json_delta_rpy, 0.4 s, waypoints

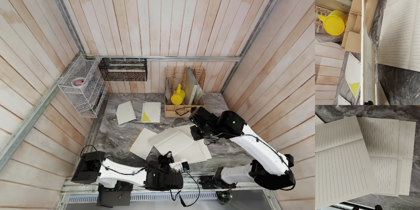R 186 -138 295, 40 11 -91, 27 -96 0, 17. L 123 -13 167, 87 -35 -36, -46 -26 -85, 1. Camera -113 68 884, 63 -2 -77, -2 -100 1

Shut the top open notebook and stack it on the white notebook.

{"right": {"position": {"x": -0.5, "y": 0.5, "z": -0.2}, "rotation": {"roll": 0.1, "pitch": 0.1, "yaw": 0.1}, "grip": 0.17}, "left": {"position": {"x": 7.6, "y": 42.3, "z": 14.4}, "rotation": {"roll": -0.8, "pitch": -0.8, "yaw": 12.8}, "grip": 0.00}}
